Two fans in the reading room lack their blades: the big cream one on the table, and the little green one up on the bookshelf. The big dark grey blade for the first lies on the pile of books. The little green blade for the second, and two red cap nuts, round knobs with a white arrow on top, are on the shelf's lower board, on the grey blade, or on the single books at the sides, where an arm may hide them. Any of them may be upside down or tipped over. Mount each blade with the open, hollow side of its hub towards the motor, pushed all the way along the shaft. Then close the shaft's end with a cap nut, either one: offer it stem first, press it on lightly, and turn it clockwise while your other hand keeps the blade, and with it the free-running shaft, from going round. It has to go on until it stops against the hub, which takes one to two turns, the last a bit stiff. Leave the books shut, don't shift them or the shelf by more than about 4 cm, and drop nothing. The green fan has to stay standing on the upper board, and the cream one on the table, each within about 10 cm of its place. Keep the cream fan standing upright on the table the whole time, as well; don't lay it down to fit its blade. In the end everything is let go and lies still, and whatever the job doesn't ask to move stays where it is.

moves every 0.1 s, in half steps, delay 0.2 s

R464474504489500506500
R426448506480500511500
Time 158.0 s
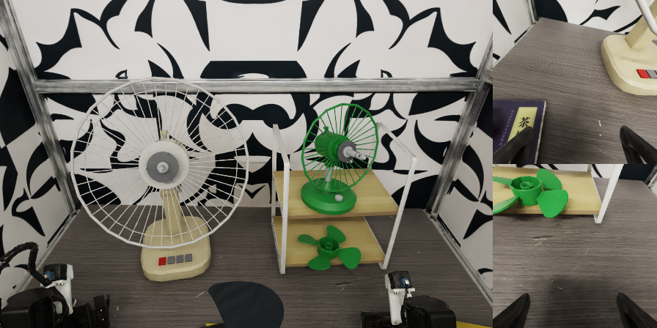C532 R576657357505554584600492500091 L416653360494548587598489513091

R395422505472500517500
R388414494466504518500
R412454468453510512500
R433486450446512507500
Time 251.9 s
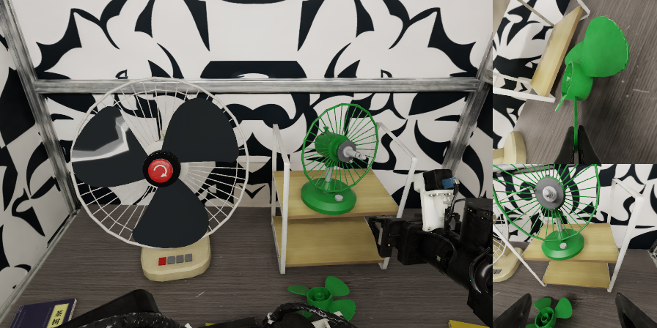C532 R567600364476529593597510522087 L526654353542542580544568441002

R418492467522454523500 L463384508494504412498
R417492465522454523500 L464376506495502412498
R417494461522454521500 L463376506496502414498
R416500459520454521500 L468368503498502413498
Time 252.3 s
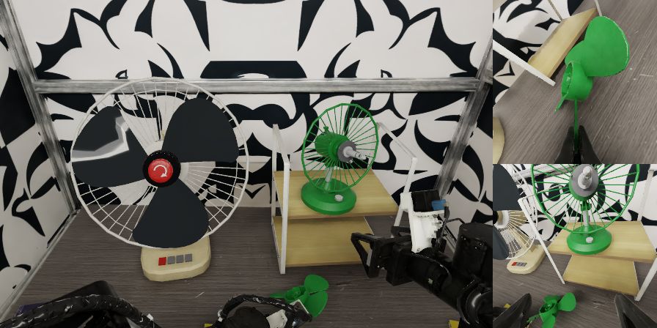C532 R555603359454517587589517543087 L513653352552540575563542434002

R418508459517454519500 L476356504500502413498
R418512457515452520500 L486340500504504412498
R442502467513464516500 L503348504512504427498
R442498465513464516500 L502346502512506427498
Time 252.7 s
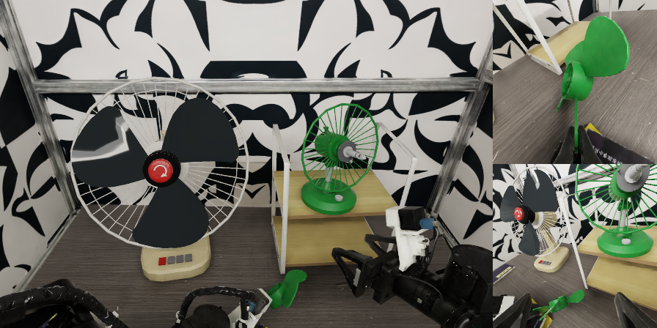C532 R545606355438508578578520560087 L506650351558536573572518433002

R439496463512466514500 L504342497514506427498
R431506461511462514500 L497338494512506427498
R450508470506472509500 L504348499518504438498
R464504476506478509500 L508356501521504446498
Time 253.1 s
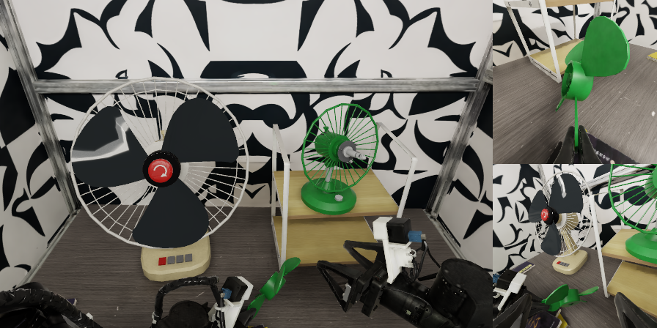C532 R536608351426500567566520573087 L504642349565527571574498433002

R471496486503486508500 L508364497522506452498
R469500495501490504500 L505368495521504454498
R472506503496494503500 L505362495523504456498
R477502508496496503500 L506364497525504457498
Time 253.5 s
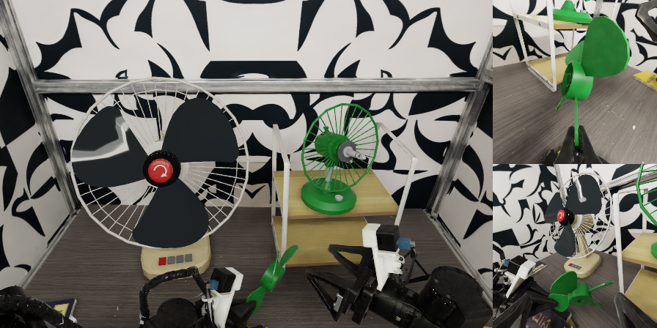C532 R531608348420495560559519579087 L505635348569519569572486432002

R482500511 L506372497526504459498
R484494515 L504378497524504462498
R487492516 L503380495524502464498
R487494516 L501376496526502463498
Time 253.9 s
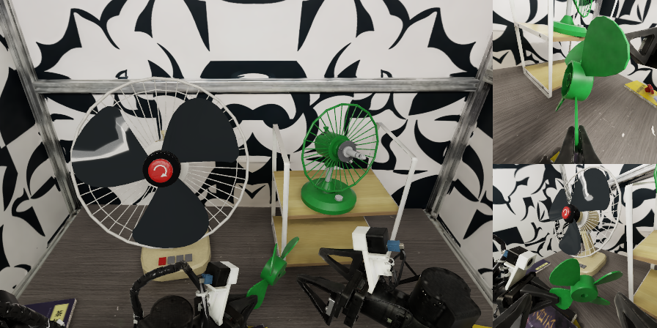C532 R528609348419495559557520580087 L506632348571515569570480432002

R488496516 L501378496527502465498
R490498514 L499384496527502467498
R494496511 L499392496525502469498
R496496511 L499396496526502471498
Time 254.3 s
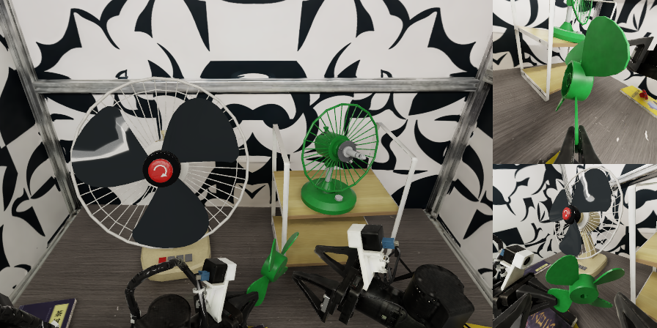C532 R527608349419495559557519580087 L506629347572512569569477432002

R495496509 L499396496526500473498
R495496509 L500396498528500473498
R497498507 L500402498526500475498
R499502504 L500426500521500480498
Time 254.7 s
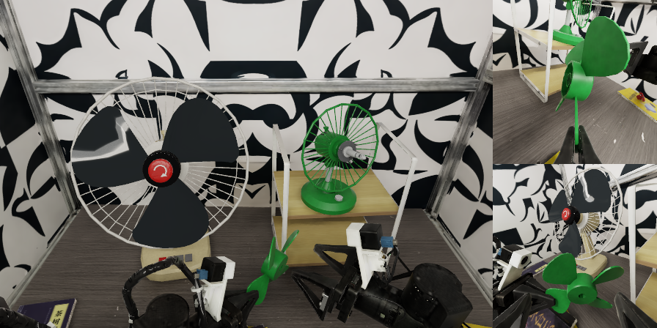C532 R527607350419494559557519580087 L506623347572507569568476431002

R498506502 L500450500516500485498
R498506502 L500466502511500490498
R500506502 L502478502507500493498
L502488502
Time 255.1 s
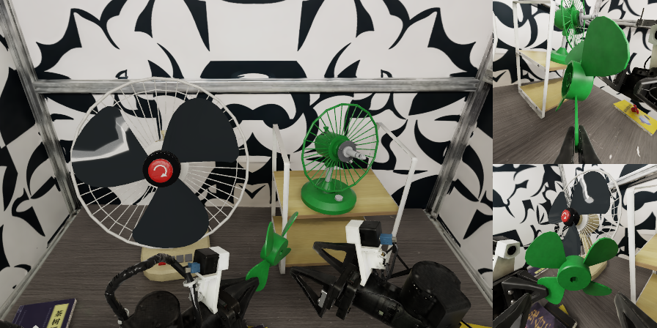C532 R526608351420494559557520579087 L506617347573497569566476429002

L502494502
hold
hold
L503502504
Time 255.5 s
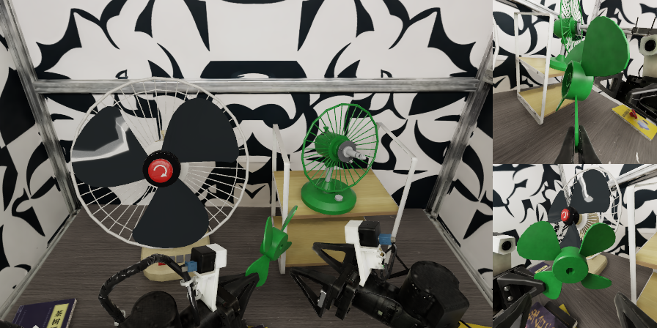C532 R526608351420495559557521579087 L506615347573495569566476429002

L503502504
hold
L502504502
L500506502
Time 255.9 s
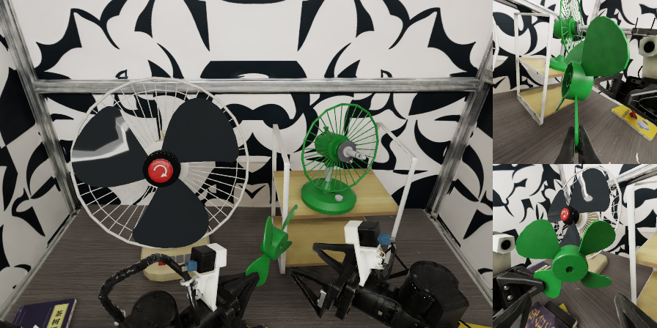C532 R526608351420495559557521579087 L506615347572494569566476429002

L500508502
L500508502
L500508500
L500508500
L500508500
L500508500
L500506500
L500504500
L500504500
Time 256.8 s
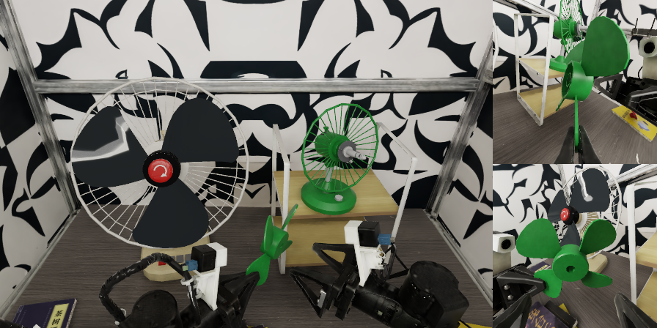C532 R526608351420495559557521579087 L506615347572495569566476429002

L500504500
R478498512502498502500
R463496522507498503500
R454496528507498505500
R462490525509500505500
R471482521511504504500
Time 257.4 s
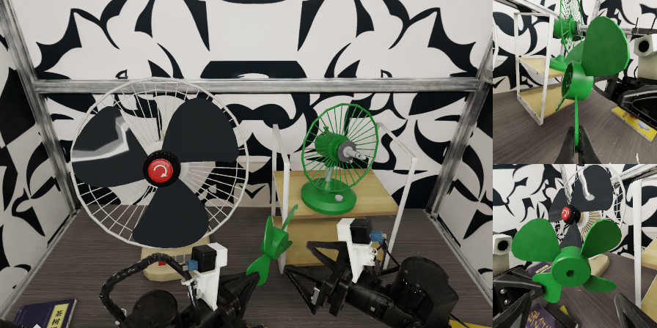C532 R521610354418495557555522581087 L506615347573495569566476429002

R479478520511504504500
R484482515509504505500
R488490514507504503500
R488492512504504501500
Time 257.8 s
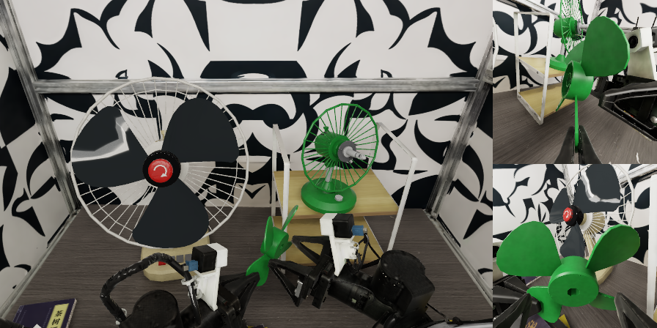C532 R517608356418493556554520581087 L506615347573495569566476429002

R486490512504504501500
R484490513504504501500
R488496512
R491502510
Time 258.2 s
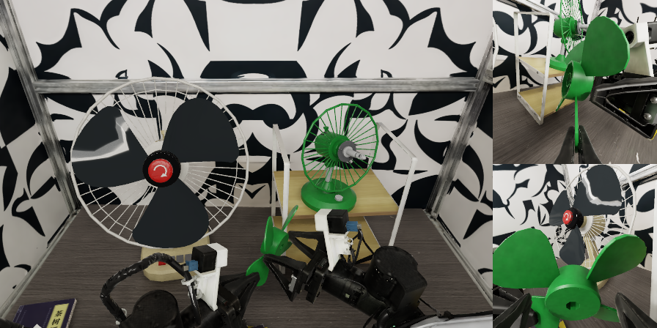C532 R515607358418492557554520582087 L506615347573495569566476429002

R497504507
R499504504
R498504502
R498504502
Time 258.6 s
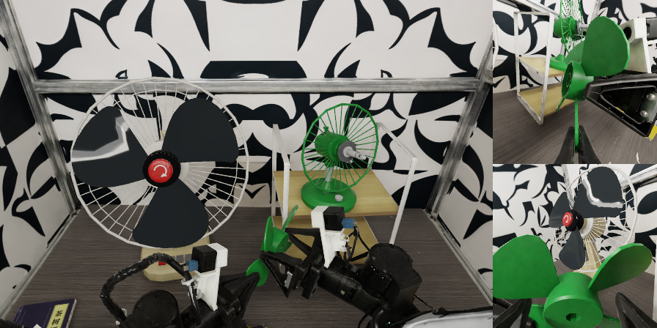C532 R514607359418491557555520581087 L506615347573495569566476429002

R498506502
R498506502
R500504502
hold
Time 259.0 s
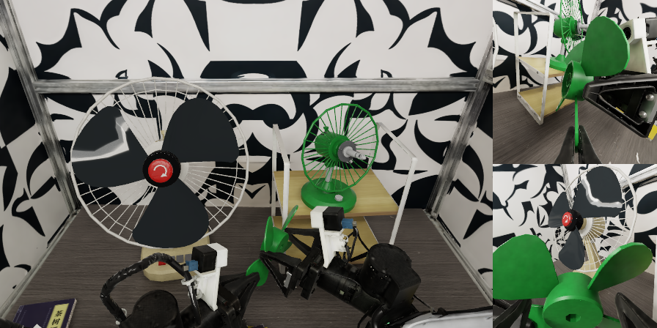C532 R514607359419492558555520581087 L506615347573495569566476429002

hold
hold
R500498498502500502460
R500498498502500502460
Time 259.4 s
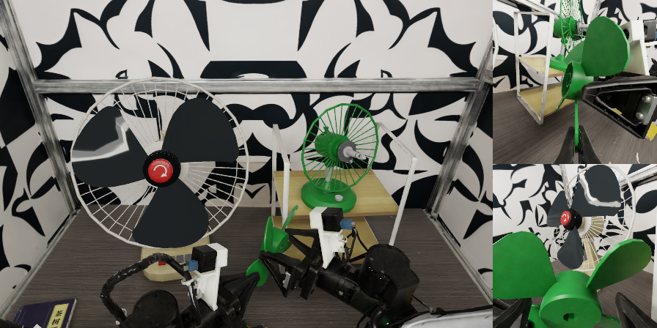C532 R514607359419492558556519581087 L506615347573495569566476429002

R500498498502500500473
R502498500500500500489
R502498500500500500489
R502498500500500500489
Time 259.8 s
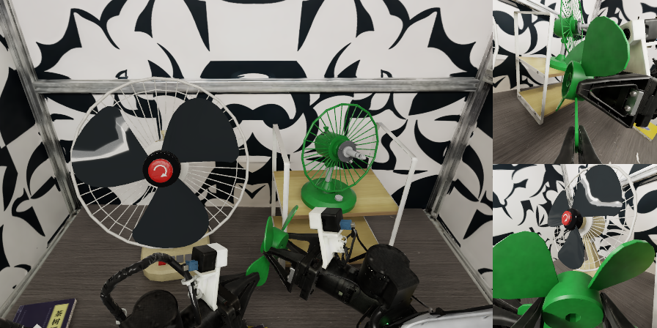C532 R514607359419492558555519581054 L506616347572495569566476429002

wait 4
L500500500500500500534
L500500500500500500534
L500500500500500500523
hold
hold
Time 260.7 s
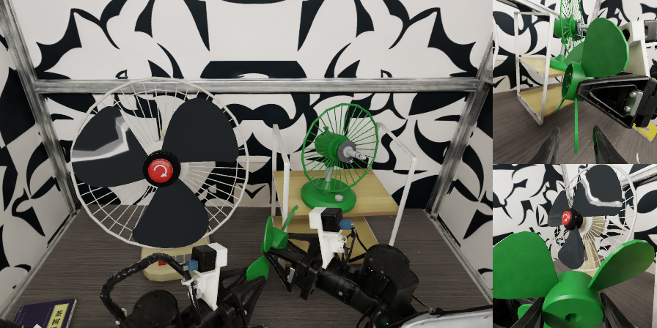C532 R514607359419492558555519581054 L506615347572495569566476429034

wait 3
R505496503 L481504483
R510496509 L464506465
R529482517498506500490 L457506459
R549468526494510501490 L462492464
R562448520490516502490 L477484482
R567428511490518502490 L488490490
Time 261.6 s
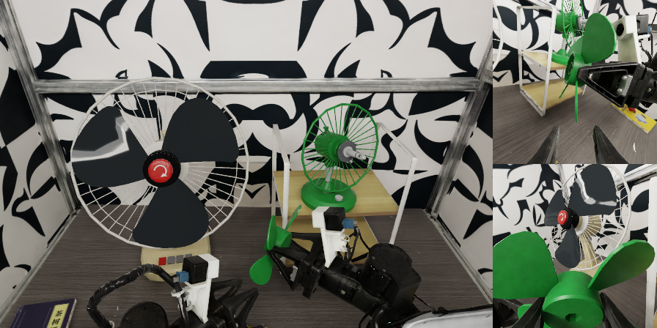C532 R518608362421494561559521578054 L501617342572497569566476429034

R565424503488518504490 L493496493
R567436501482520503490 L493498493
R571452500476524502490 L493498493
R573462498472526503490 L493500493
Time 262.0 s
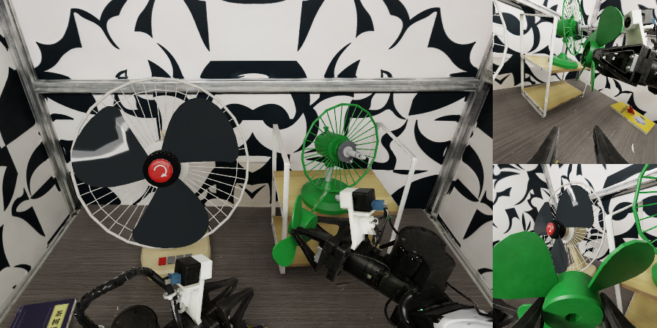C532 R530595362429495570567523570054 L500616342572496569566476429034

R575462500470528503490 L495498493
R578460503470528503490 L497496496
R574462506470528503490 L500496498
R575464510470526503490
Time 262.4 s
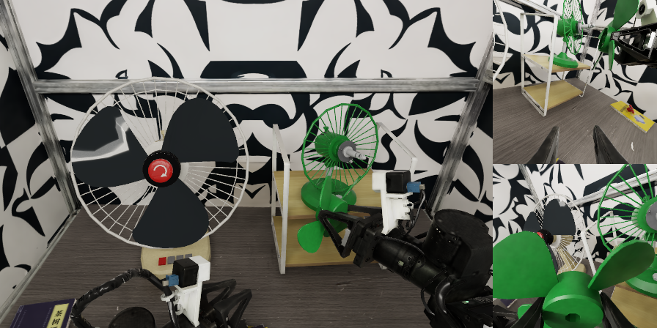C532 R541588361438502578575529559054 L500616341572496569566476429034

R575466514468526501490
R576466516468526501490
R572464518470526503490
R564468518474522502490
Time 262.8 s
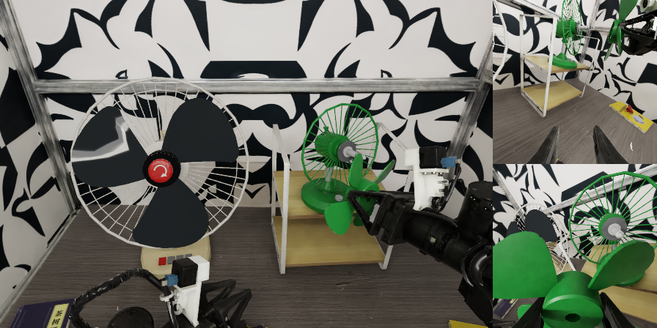C532 R553580363450511586583535544054 L500616341573495569566476429034

R556478519474518502490
R548490520476516504490
R531502517480510503490
R513510520484506503490
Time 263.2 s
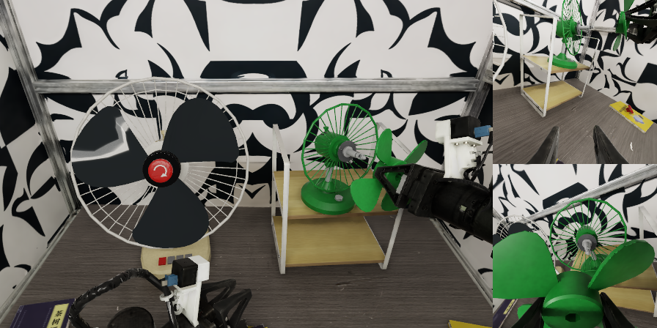C532 R563573366460519590587538531054 L500616341573495569566476429034

R502510526490504504490
R499502531494502503490
R499498529
R496488527
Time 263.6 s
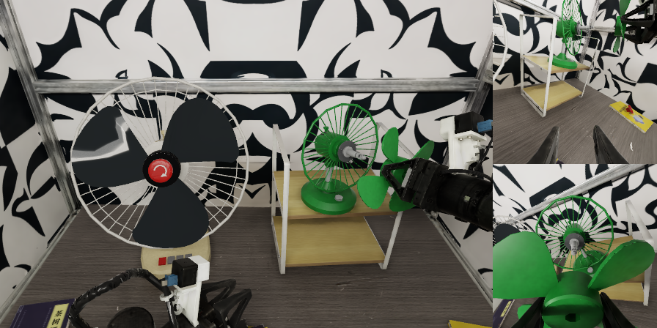C532 R566576368463525590588540525054 L500616341573495569566476429034

R494484525502502502490
R492482526
R492484524
R493486519
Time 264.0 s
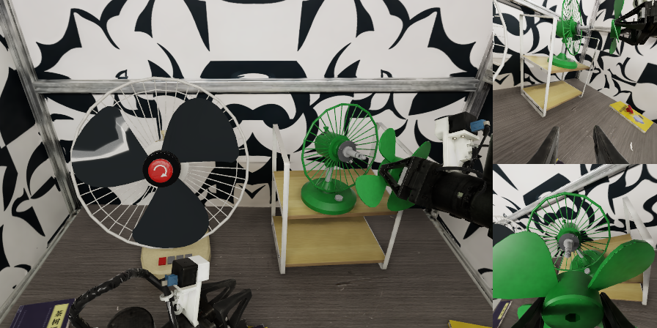C532 R566576371464527590589540523054 L500616341573495569566476429034

R494484513
R494480511
R493478509505498503490
R493480509505498503490
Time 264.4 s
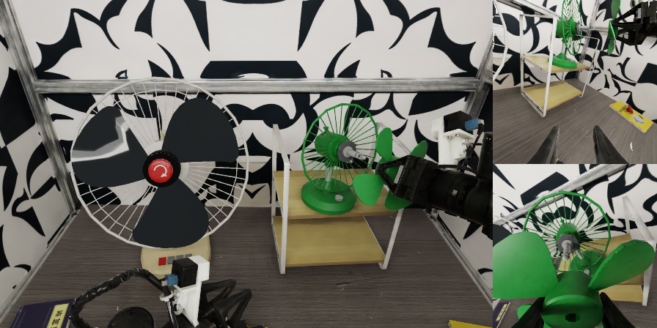C532 R566577373465527590589540522054 L500616341573495569566476429034

R493480509505498503490
R493486507
R495490505
R496492503
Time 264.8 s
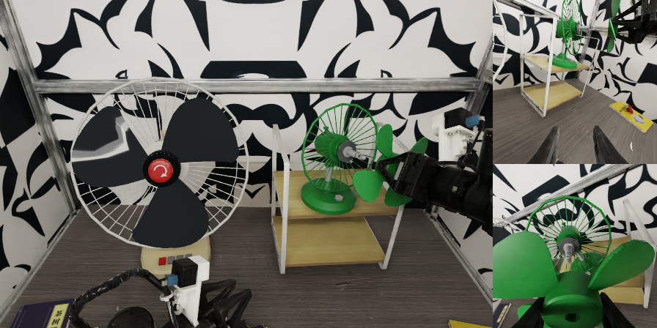C532 R565576373465526590588541523054 L500616341573495569566476429034

R498492502
R498492500
R498494500
hold
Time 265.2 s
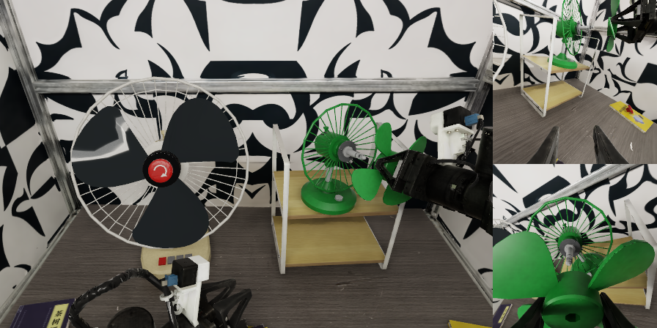C532 R565575374465526590588541523054 L500616341573495569566476429034

hold
hold
hold
hold
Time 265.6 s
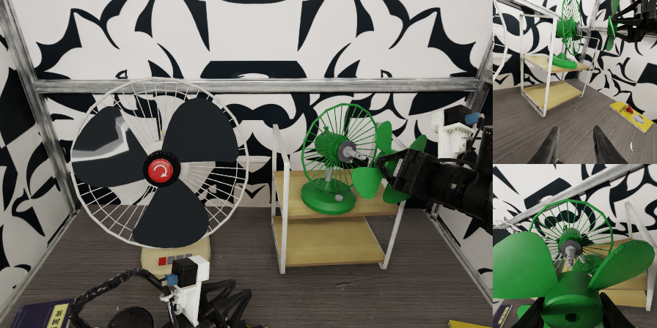C532 R565575374464525590588541524054 L500616341573495569566476429034

R492504513
R486504527
R486506525
R490506526
R496504523502504502490
R498500525502506502490
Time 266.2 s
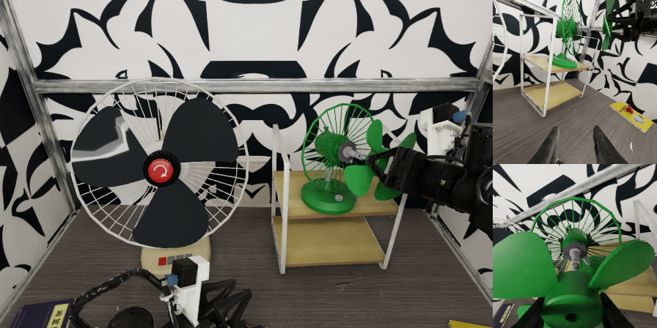C532 R561576377461525589587541526054 L500616341573495569566476429034

R501500518502506500490
R503500518502506500490
R503500516502506500490
R503502518502506500490
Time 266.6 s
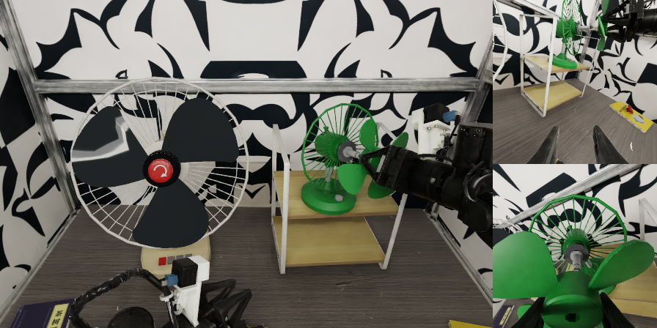C532 R560576380461525589587542526054 L500616341573495569566476429034

R501504518
R501506520
R505504515
R508500509502506500490
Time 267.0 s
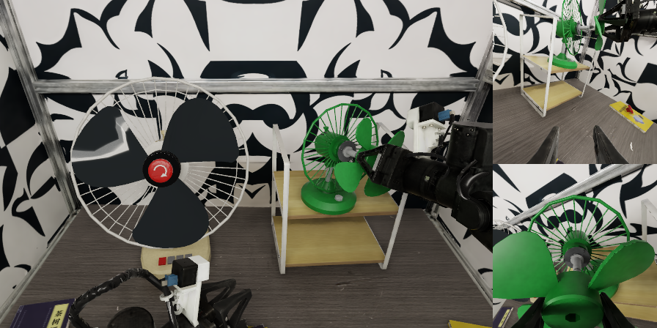C532 R559577382461524589587542527054 L500616341573495569566476429034

R509500505500506500490
R509498503
R509500503
R509500503
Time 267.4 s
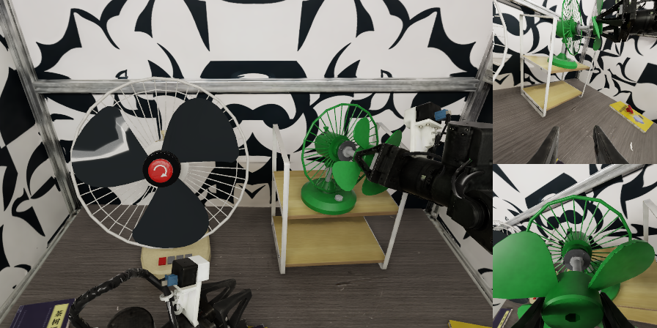C532 R559577383461524589587542527054 L500616341573495569566476429034

R507502503
R506502501
hold
hold
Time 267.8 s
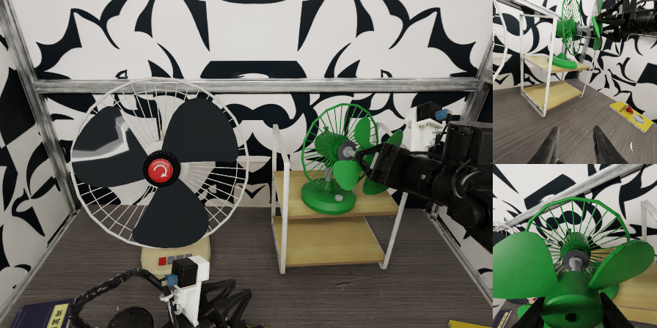C532 R559577383462524590587542525054 L500616341573495569566476429034

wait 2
R499502504
R496502511
R494502515
R493506517
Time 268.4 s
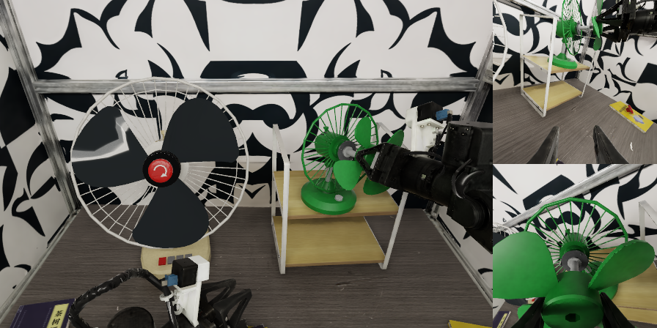C532 R560577384463524590587542525054 L500616341573495569566476429034

R492508513
R492506515
R490502516
R490498516
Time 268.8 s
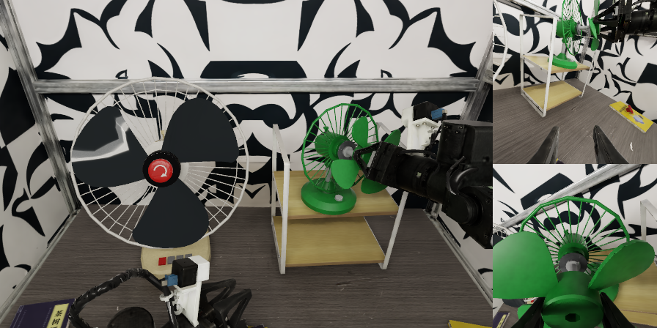C532 R559578386463525589587542524054 L500616341573495569566476429034

R493500517
R493500517
R494498515
R493498517
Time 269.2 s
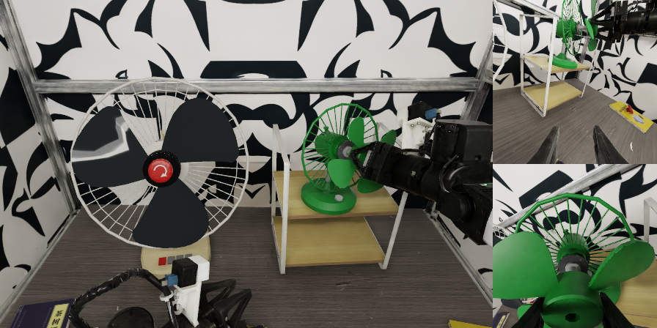C532 R558579388463525589587542524054 L500616341573495569566476429034

R493500517
R493500517
R495500517
R493498517
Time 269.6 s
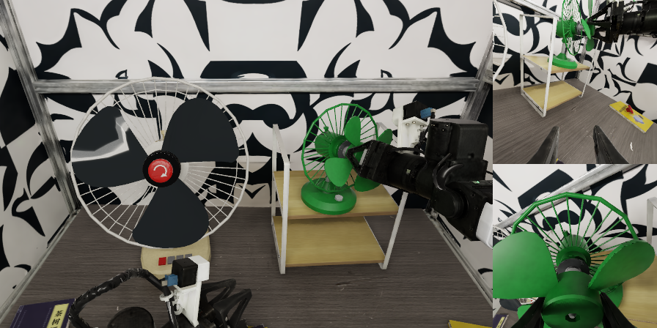C532 R557580390463525589587542524054 L500616341573495569566476429034

R494498515
R495500517
R493500517
R495500517
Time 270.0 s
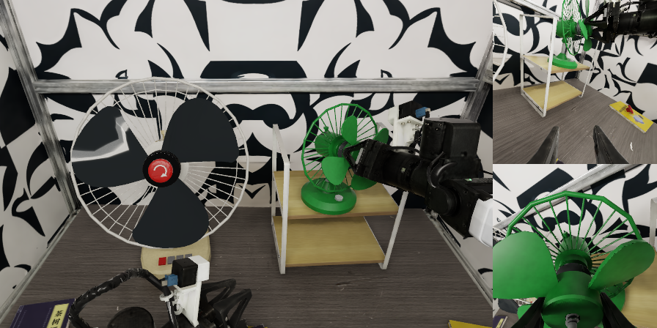C532 R556580392463525589587542525054 L500616341573495569566476429034

R495500517
R495500517
R495500517
R496500513
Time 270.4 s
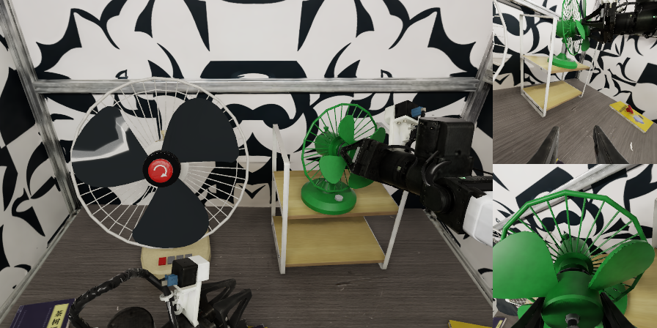C532 R555581394463525589587542525054 L500616341573495569566476429034

R499498508
R499498508
R499498506
R499500506
R499500506
R499498506
R500500500500500500490
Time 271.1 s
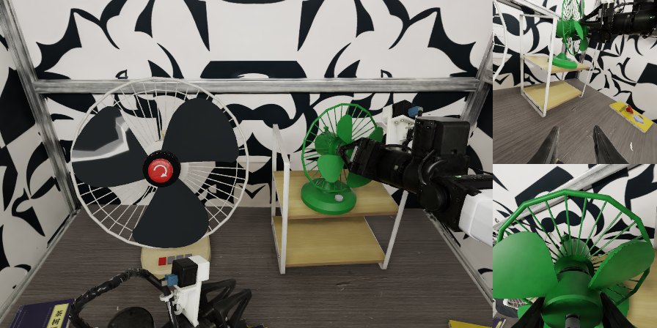C532 R555581395462525589587542525054 L500616341573495569566476429034

R500500500
hold
hold
R500502500500500500521
R500500500500500500521
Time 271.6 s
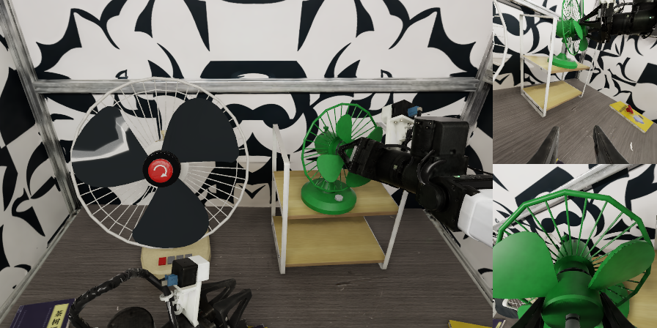C532 R555581395463525589587542525054 L500616341573495569566476429034

R500502498500500500516
R499510496
R499512496
R499510496
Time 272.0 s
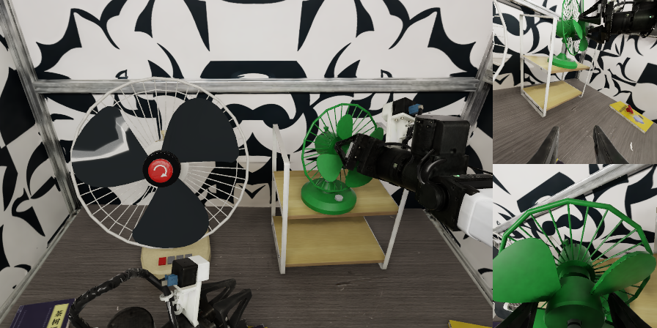C532 R555579396463523590587541525074 L500616341573495569566476429034

R499512496
R499512496
R511504468
R521496442
R524494437
R532488424495498495500
R537496417494494491500
R532516422488492490500
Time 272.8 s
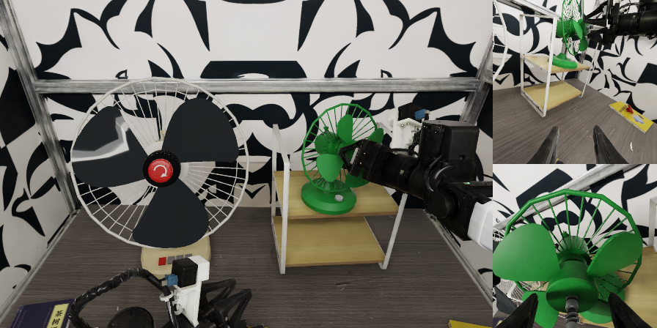C532 R557578390464523590588542524074 L500616341573495569566476429034

R532542424483490483500
R530560426478486477500
R534576425475484474500
R538582423473484470500
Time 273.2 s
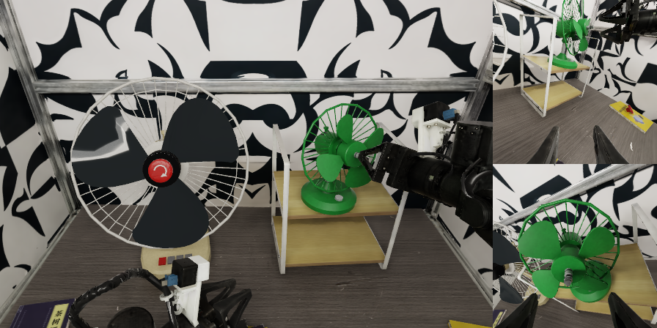C532 R564578380465528589590537524074 L500616341573495569566476429035

R536582421473482470500
R536582421473480470500
R536586421471480470500
R538588423471480472500
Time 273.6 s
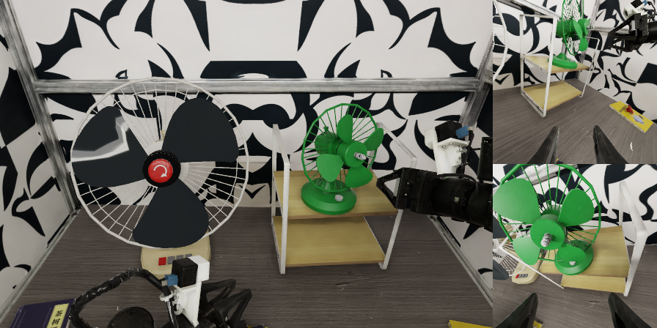C532 R572587371466542585593527524074 L500616341573495569566476429035

R536590423471480472500
R538588423469480473500
R538586425469480475500
R537582427469480475500
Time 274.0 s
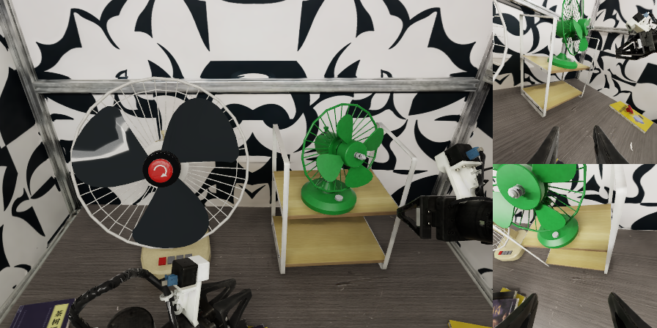C532 R581597364470555578595515525074 L500616341573495569566476429035

R539584427470480477500
R539588427468480477500
R541590428466480479500
R541592430464480480500
